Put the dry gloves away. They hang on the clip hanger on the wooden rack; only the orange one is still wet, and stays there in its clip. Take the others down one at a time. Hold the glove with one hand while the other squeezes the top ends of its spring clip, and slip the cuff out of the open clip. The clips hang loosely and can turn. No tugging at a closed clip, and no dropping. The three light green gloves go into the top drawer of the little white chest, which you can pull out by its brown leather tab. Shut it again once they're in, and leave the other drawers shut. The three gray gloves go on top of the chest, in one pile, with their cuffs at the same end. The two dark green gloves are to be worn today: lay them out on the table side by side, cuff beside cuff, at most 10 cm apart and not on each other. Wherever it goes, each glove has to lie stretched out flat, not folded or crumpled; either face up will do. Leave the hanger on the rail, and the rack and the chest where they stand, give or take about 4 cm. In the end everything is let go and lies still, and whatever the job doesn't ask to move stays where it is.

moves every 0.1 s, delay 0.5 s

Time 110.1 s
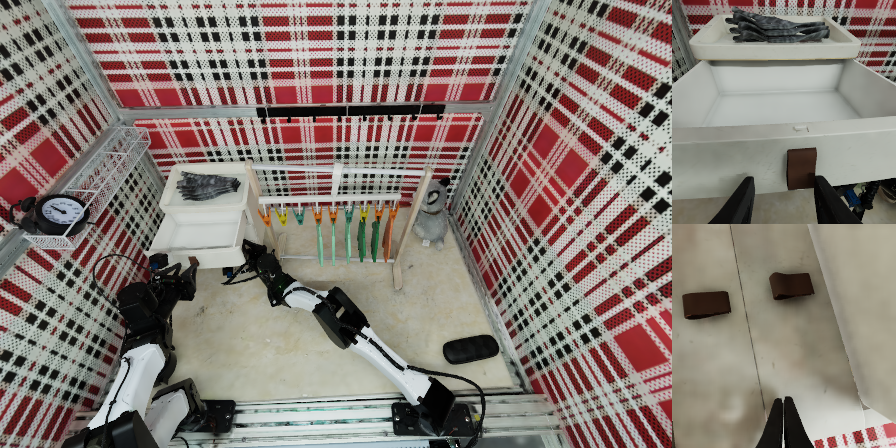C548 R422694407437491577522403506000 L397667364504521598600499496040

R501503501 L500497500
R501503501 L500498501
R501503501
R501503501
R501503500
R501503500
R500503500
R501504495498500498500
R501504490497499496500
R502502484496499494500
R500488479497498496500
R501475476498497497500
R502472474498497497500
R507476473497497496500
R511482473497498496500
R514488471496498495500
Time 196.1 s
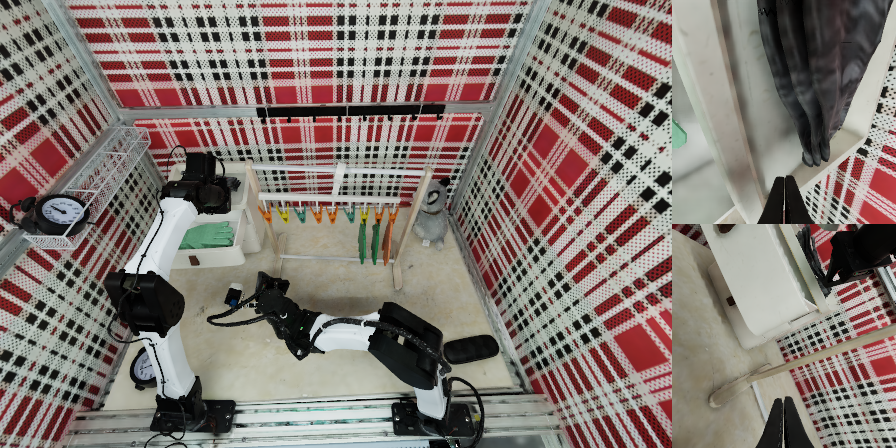C548 R448671357450515585536414536000 L417653417498570571501429571000

R469490504516497496500 L502498502
R473490506513498498500 L502498502
R477487507510499501500 L502498502
R479485508508500504500 L502498502
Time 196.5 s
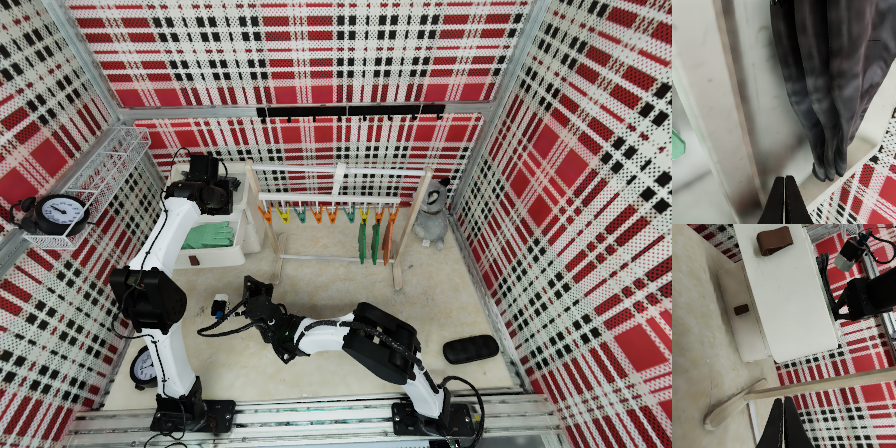C548 R439675357448511585524407526000 L417656418498572569501431572000

R482487508506500504500 L502498502
R488490506504500503500 L501499502
R490491506503500503500 L501499501
R491491507503501504500 L501500501
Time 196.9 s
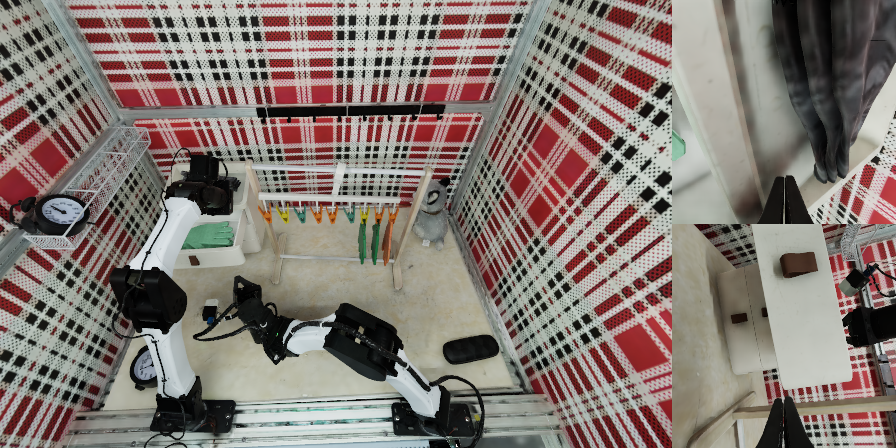C548 R431676360447503584518403515000 L417656418498572569501431572000

R490491508503501505500
R490492508502501505500
R490493507502500504500
R492492506502500504500
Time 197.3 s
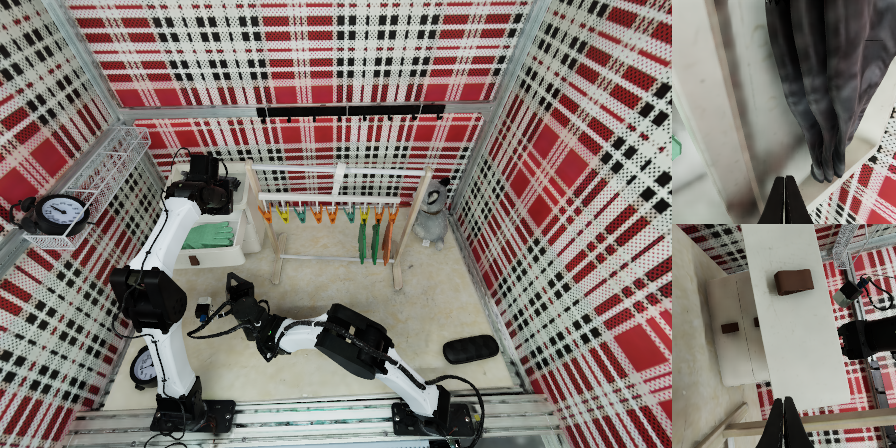C548 R427675361446499584519402511000 L417655418498571570501430571000

R495492505501500503500
R497493505501501503500
R497493504
R497493504
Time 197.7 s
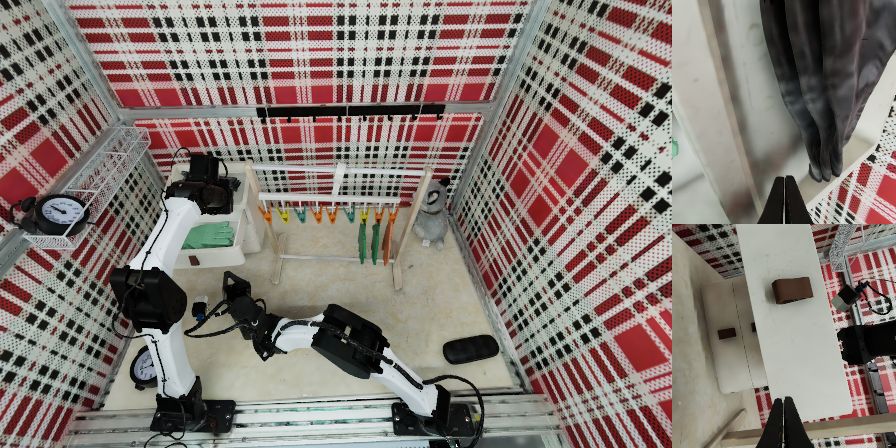C548 R424675363447497584521403510000 L417655418499571571501429571000

R497494504
R498495503
R500497502
hold
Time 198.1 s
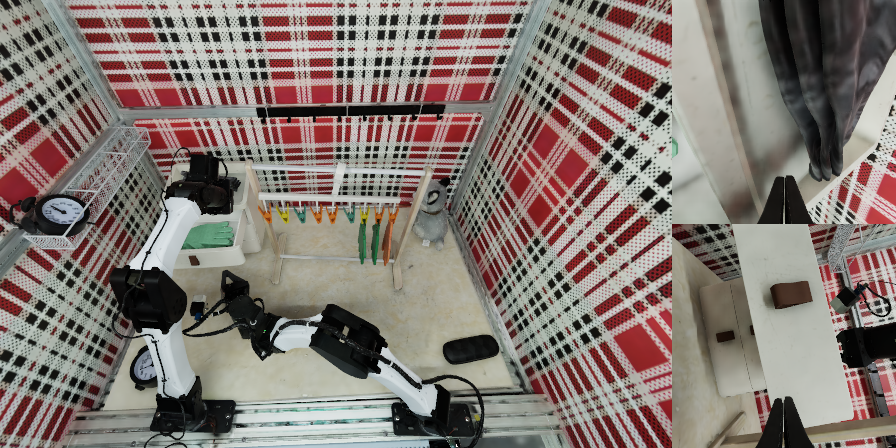C548 R423674363447496584522403509000 L417655418499571571501429571000

hold
hold
L500515493494500500500
L500529486488500500500
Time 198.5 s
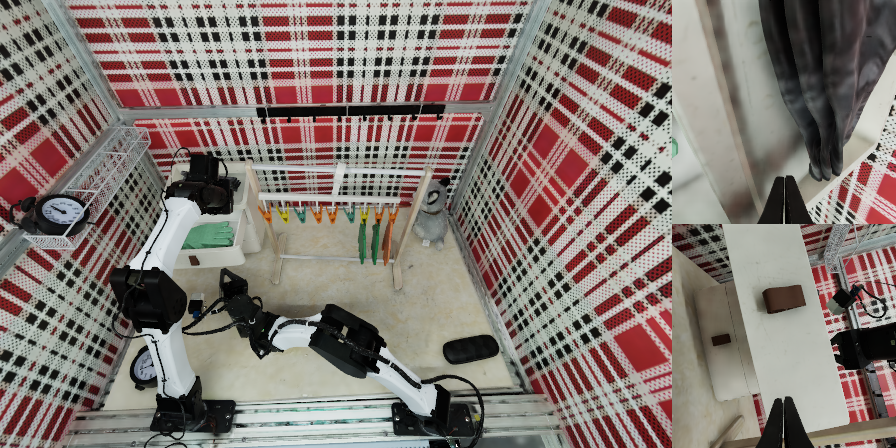C548 R423673364447494585524403508000 L417655418499571571501429571000

L500531484487500500500
R500500510 L500540479483500501500
R499500520500499500500 L500551473478500501500
R499500521 L500553472477500501500
R500503524 L500551472478500501500
R498505524499497498500 L500550472478500501500
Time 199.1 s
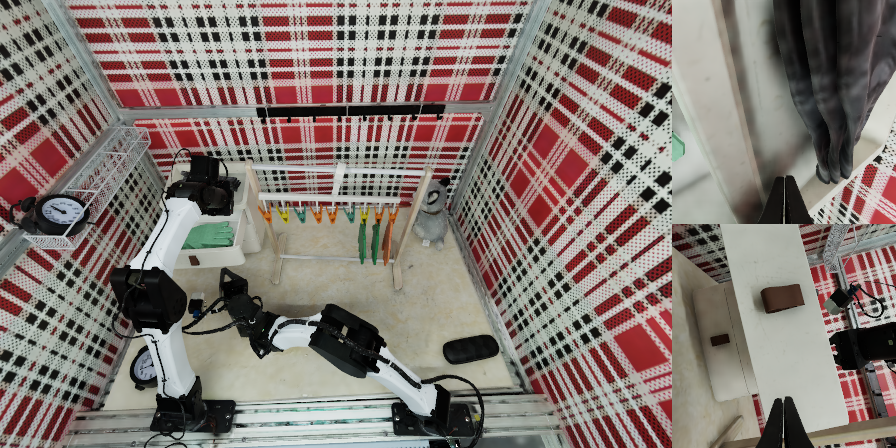C548 R423673364447494585524403508000 L417657418499573569501431573000

R497506529498497498500 L500551471478500501500
R502507539498498497500 L500551471477500501500
R506507545498500497500 L500551471477500501500
R508507547497501497500 L500550470477500501500
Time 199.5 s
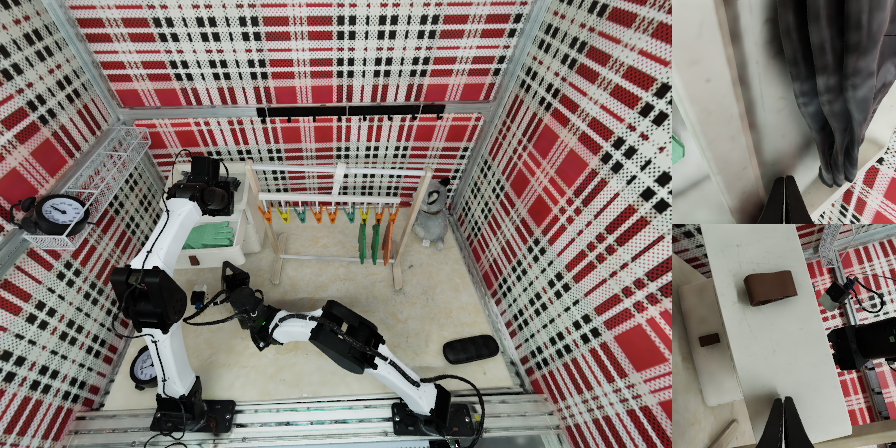C548 R423671370447492585526404507000 L417657418499572569501431572000

R508508547497502498500 L500550470477500501500
R509508547497502498500 L500550470477500501500
R509508546497501498500 L500551470477500501500
R509508546497501497500 L500551470477500501500
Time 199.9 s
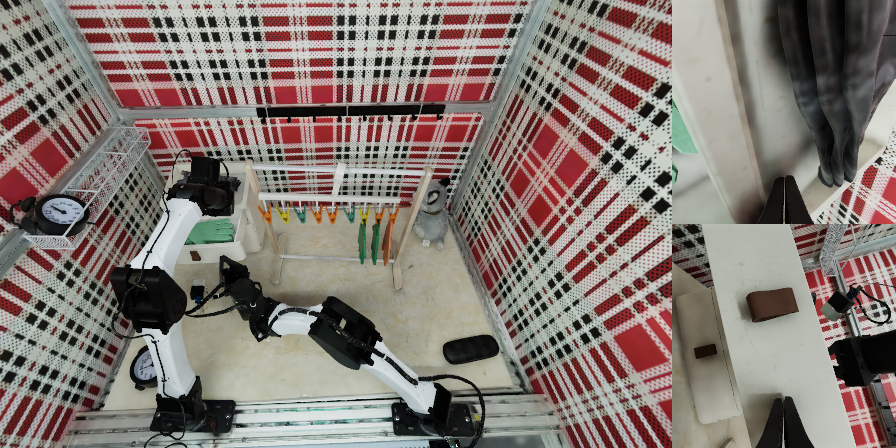C548 R419671376443491581526404507000 L417657418499571570501430571000

R509508545496501497500 L500551470477500501500
R510508543496502497500 L500550469476500501500
R510509534496502498500 L500551469476500501500
R511509529496502498500 L500551469476500501500
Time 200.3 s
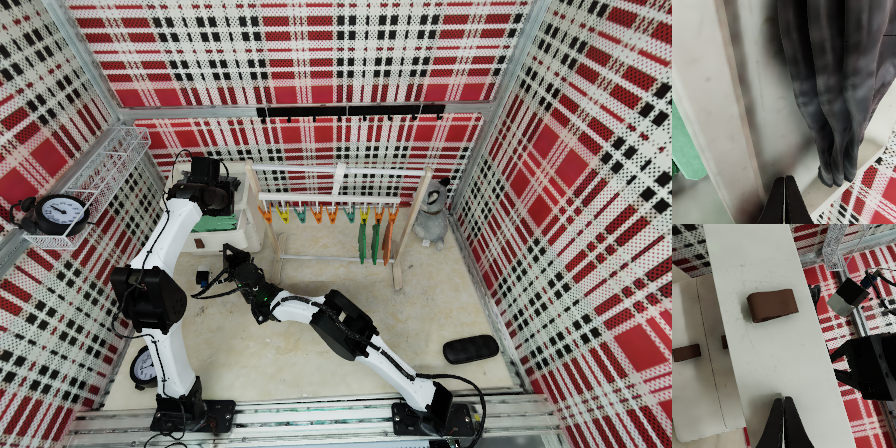C548 R419671387442490581526404507000 L417657418499571570501430571000

R511509527496502498500 L500551469476500501500
R511509527496503498500 L500551469476500501500
R511510526496503498500 L500551469476500501500
R511510524496503498500 L500551469476500501500
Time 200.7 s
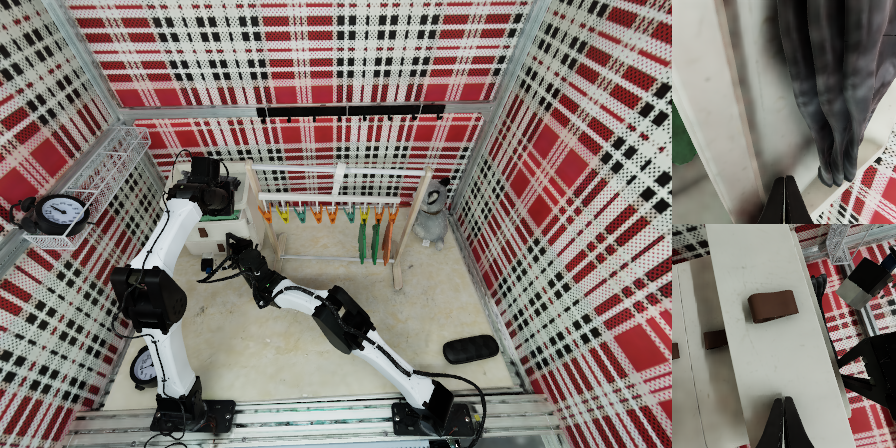C548 R418671397440491579525404508000 L417657419499571570501430571000

R511510523496503498500 L500551469476500501500
R511510523497503498500 L500551469476500501500
R511510523497503498500 L500550469476500501500
R512510521496503498500 L500551469476500501500
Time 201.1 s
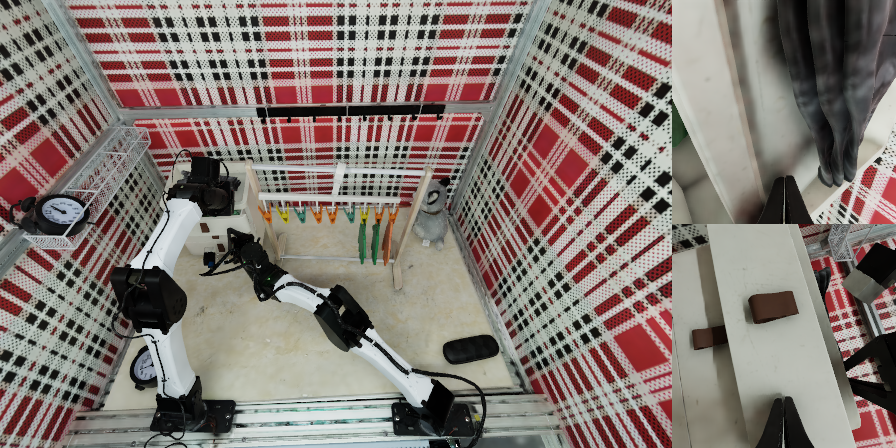C548 R418671401439491579525404508000 L417657419499571570501430571000

R512511518496503498500 L500550469476500501500
R512511515496503498500 L500550469476500501500
R512511514496504498500 L500551469476500501500
R512510514496504498500 L500551469476500501500
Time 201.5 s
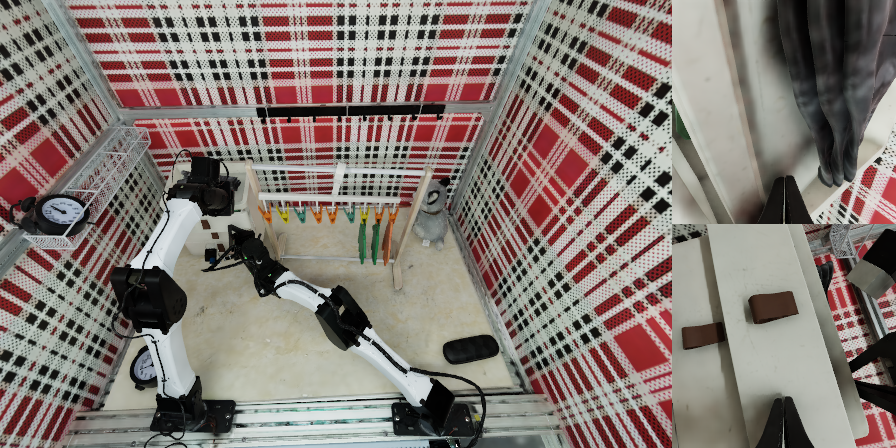C548 R418671404439491578525404508000 L417657419499571570501430571000

R512511514496504498500 L500551469476500501500
R512510514497504498500 L500550469476500501500
R511510513497504498500 L500550469476500501500
R509508510498504498500 L500551469476500501500
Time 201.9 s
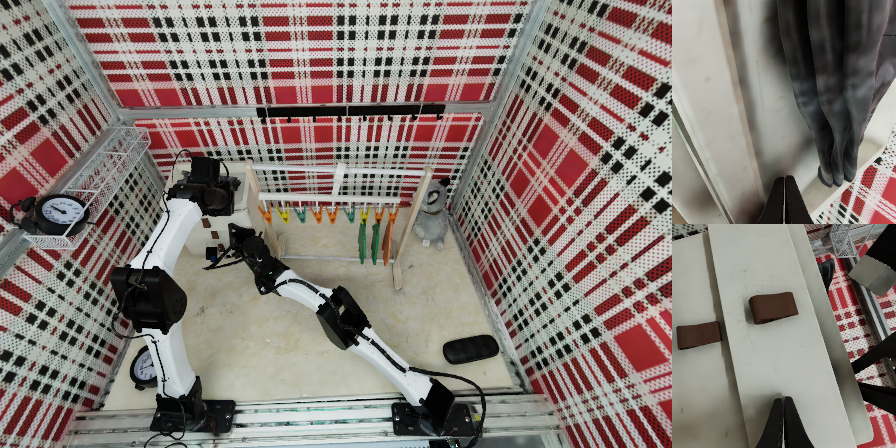C548 R418671405438491578525404509000 L417657419499571570501430571000

R507506507498503499500 L500550469476500501500
R504504504 L500551469476500501500
R504503504 L500550469476500501500
R505504506 L500551469476500501500
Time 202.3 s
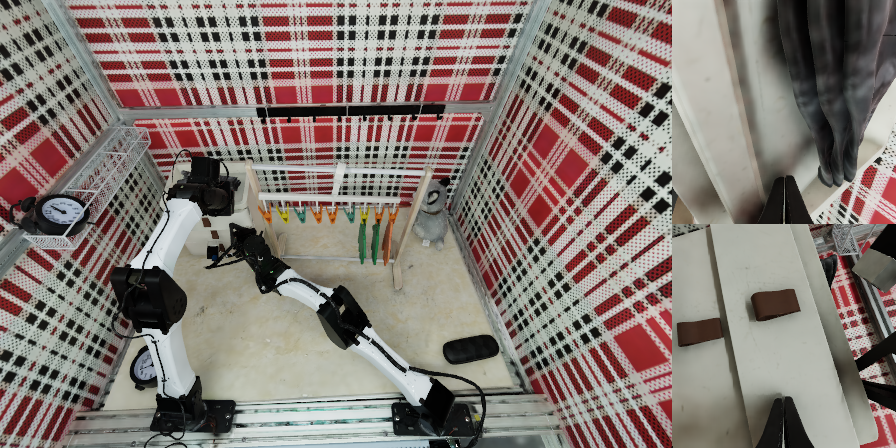C548 R419672407438493578524404510000 L417657419499571570501430571000

R506503509 L500551469476500501500
R506503511 L500550469476500501500
R507503513 L500551469476500501500
R507503512 L500551469476500501500
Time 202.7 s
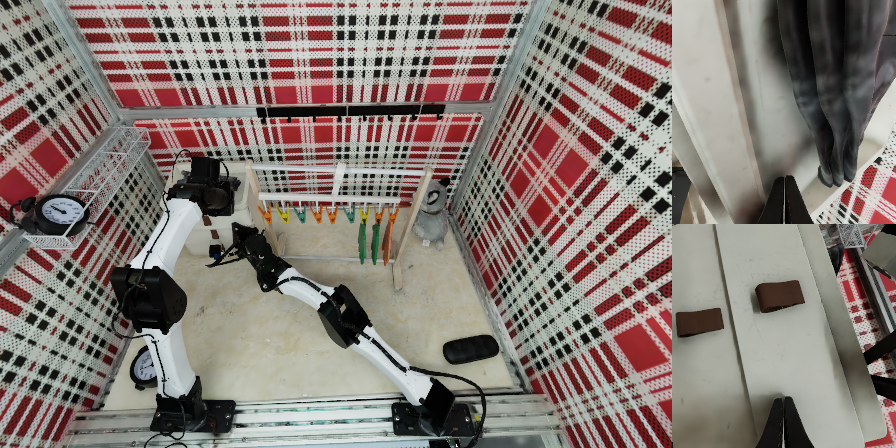C548 R420673408439494579524404511000 L417657419499571570501430571000

R507503510 L500550469476500501500
R507503508 L500550469476500501500
R507503508 L500550469476500501500
R507503508 L500551469476500501500
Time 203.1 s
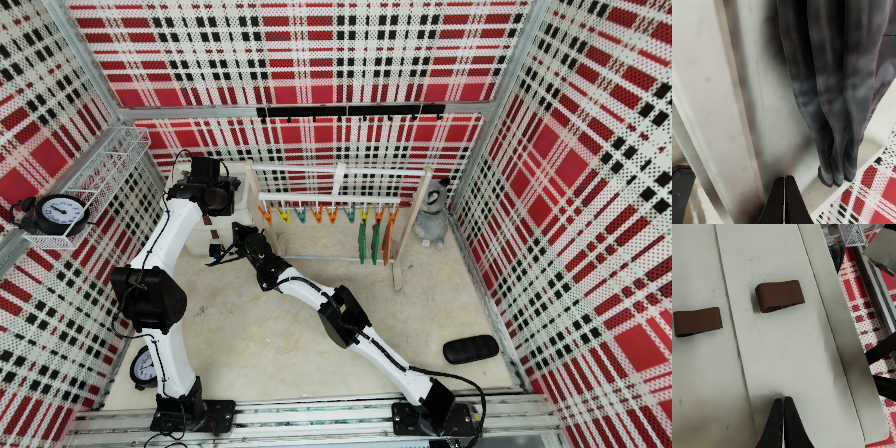C548 R419673409439494579524404511000 L417657419499571570501430571000

R507503508 L500550469476500501500
R507503508 L500551469476500501500
R507504508 L500550469476500501500
R507503508 L500551469476500501500
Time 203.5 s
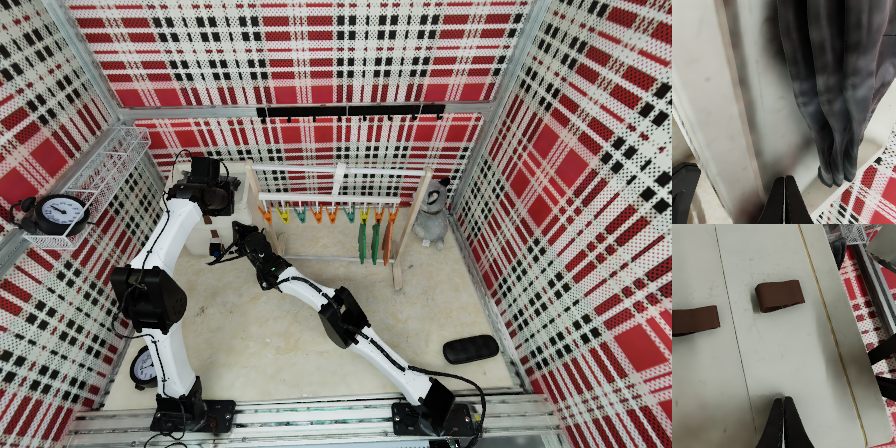C548 R419673409439494579524404512000 L417657419499571570501430571000

R507503508 L500550469476500501500
R506501504 L500537477482500501500
R504499500500501498500 L499523484488500501500
R503498500 L499519486489500500500
R501493494499500497500 L499507493494500500500
R498482487500498498500 L499493500500500500500
R497479485 L499491501501500500500
R495469476500495499500 L499492501
R491460465500493499500 L500494500
R489455455500491499500 L500496499
R485449448501489501500 L499498499
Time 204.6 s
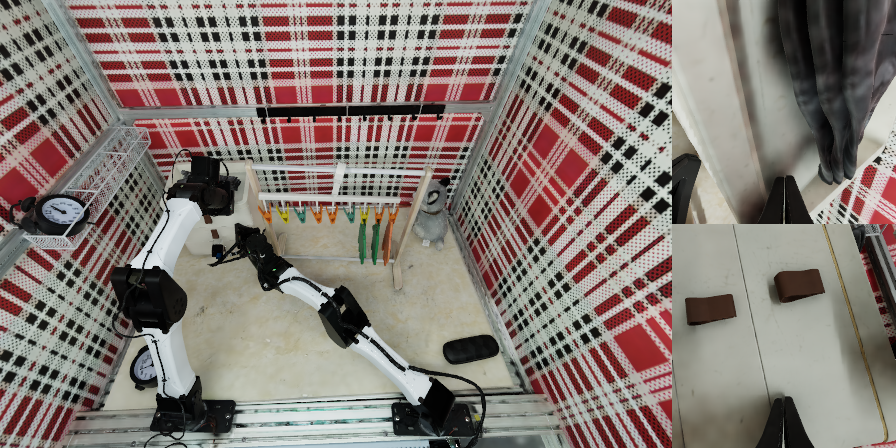C548 R421679410441500581520403515000 L417657419499572570501430572000

R483450443502488501500 L499485499503500500500
R477455447503488503500 L499485499
R476460444502487503500 L500473498506500500500
R482462441500488504540 L500464492508500500500
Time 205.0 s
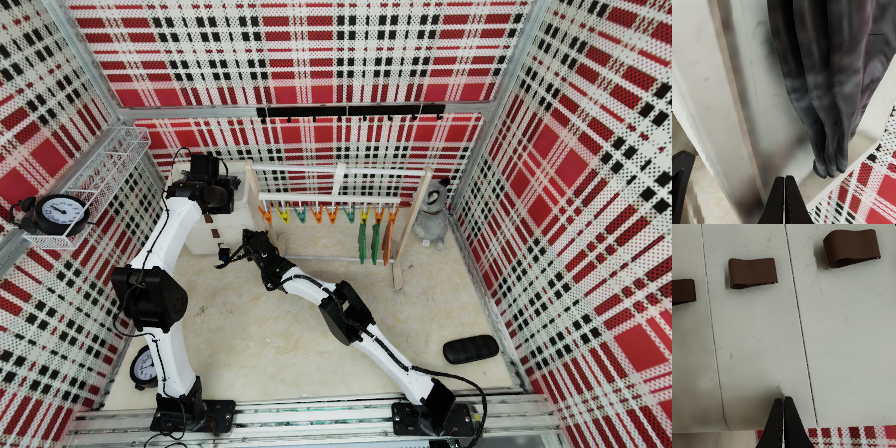C548 R427684410444512582511403522000 L417655419499571571501429571000

R489462436497488505540 L499453486510500499500
R487455446499489507528 L499456486509500499500
R482451457502490509500 L498458487509500499500
R491451459499492512500 L499459481508500501500
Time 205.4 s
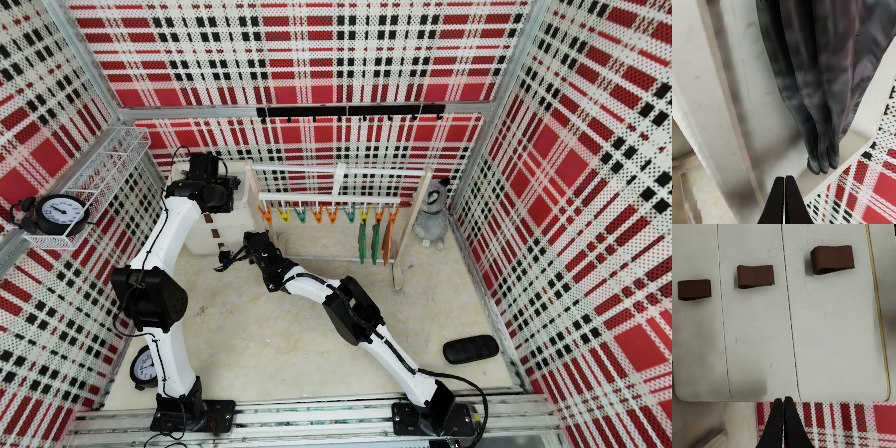C548 R428680403443516581507403525000 L417653420499569572501428569000

R504457454494494514500 L499459474508499503500
R509456450492494515500 L499459470508499504500
R511444451493495519500 L499465467508498508500
R513440453493496520500 L499472468507497512500
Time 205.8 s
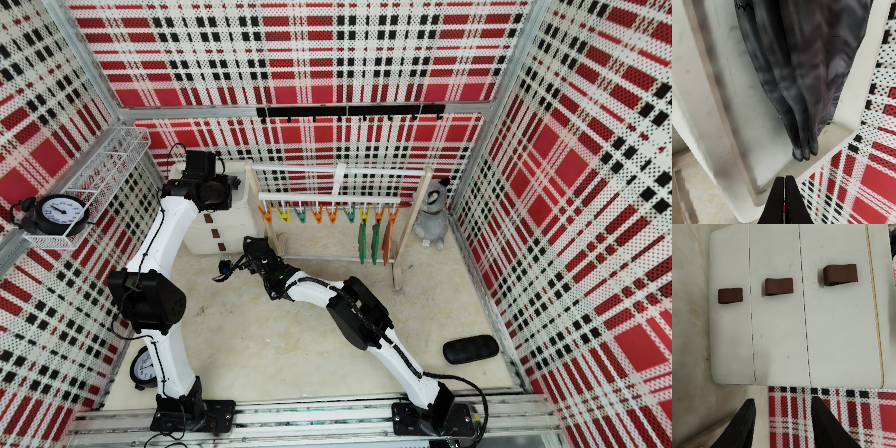C548 R431679394442522578505405530040 L417647418500566575501425566000

R516445453492497520500 L498480470507496516500
R506455459495496517500 L496483479507496513500
R508460461495496516500 L494482479507496514500
R512464461494497516500 L493479477508496515500
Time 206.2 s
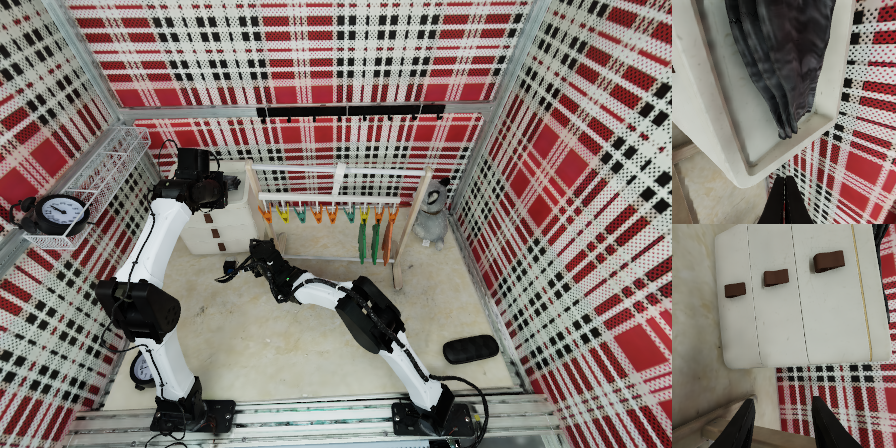C548 R439677389444527578512409540040 L417639412498562578503422562000

R520463459493497517500 L495479472509496516500
R512459463496496516500 L496478476509496513500
R513455465497497518500 L495477475509496514536
R517459466496498518500 L494479474509495515536
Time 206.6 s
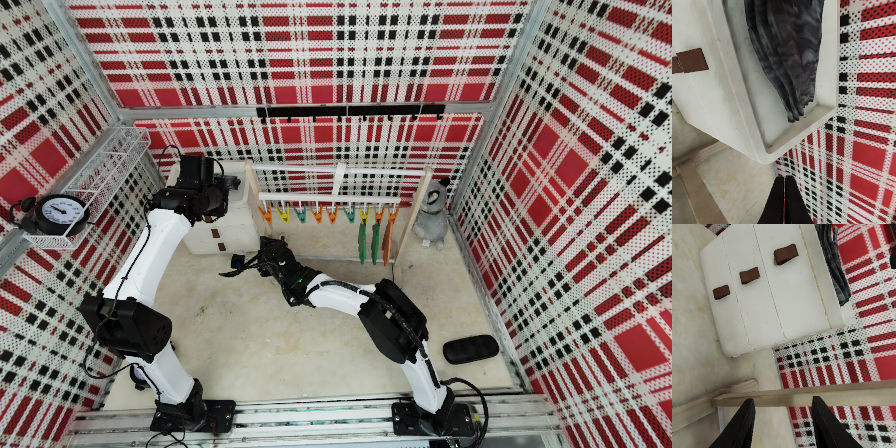C548 R448668383445525580526415545040 L419639405491561579513422561000

R524464466494499518500 L496484469508496517523
R515467470496498515500 L495483476508496513500
R515465472497498517500 L495483476509496514500
R518468472497499517500 L496485474509496516500
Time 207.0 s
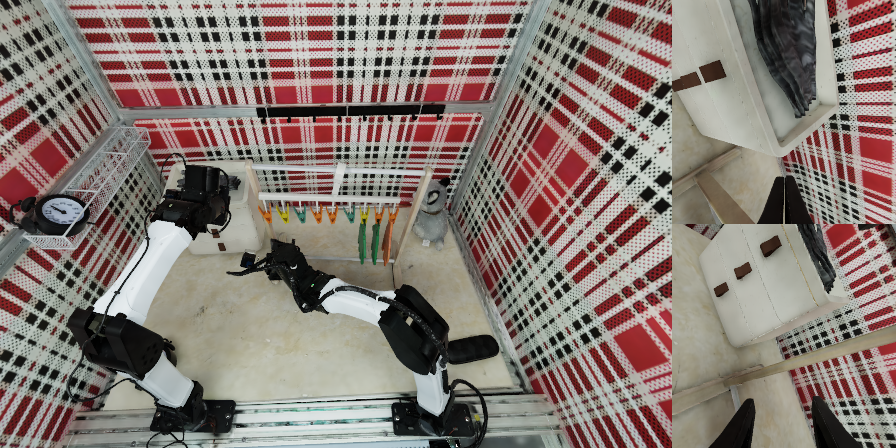C548 R457663377446526580537421550040 L420637398483556581523422559013

R524472471496499517500 L499489469508497517500
R528467473496501520500 L503488466509498518500
R529464475496502522500 L503488466511497519500
R523469476497501520500 L502490469510497518500
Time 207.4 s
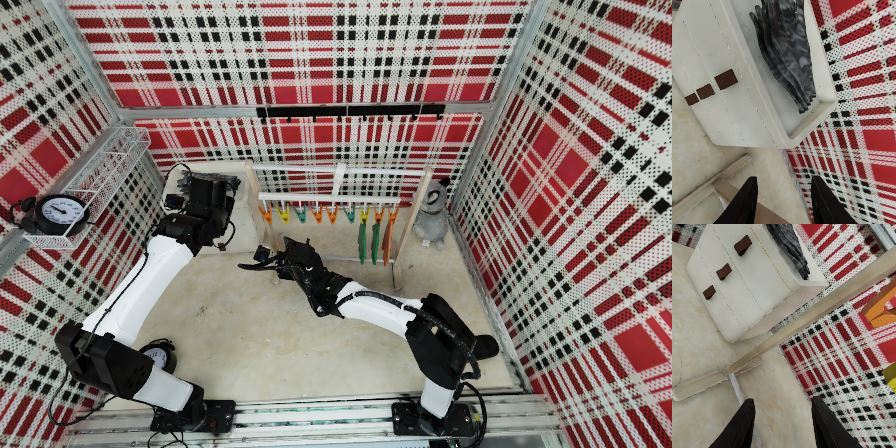C548 R467656374449524583550430551040 L422637391475550583534424556035

R524473479497501520500 L506493470510498518500
R526476481497502520500 L509495470510499519500
R521480482497501518500 L509495473509499516500
R520478484498501518500 L511496475509500515500
